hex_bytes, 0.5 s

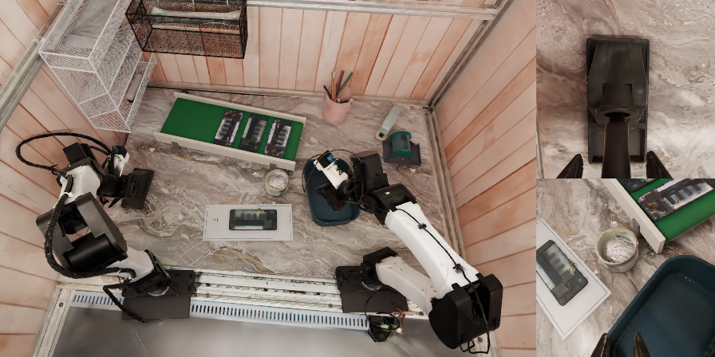R 153 790 380, -55 72 42, 70 12 71, 19. L -440 868 417, 4 94 33, 99 0 -11, 48. Camera 942, 0 89 46, 100 0 0

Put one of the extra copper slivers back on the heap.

7E653DA4B67947BA6ECCF8008008008008008007D4
